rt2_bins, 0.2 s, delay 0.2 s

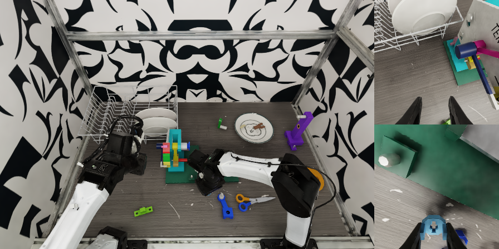R 216 -25 34, 2 2 -100, 47 -88 -1, 30. L 262 233 212, 62 -17 -77, -26 -97 0, 33. Camera -125 73 887, 63 -2 -78, -1 -100 1

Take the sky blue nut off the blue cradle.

0 128 128 124 128 127 127 207 128 128 128 128 128 128 161
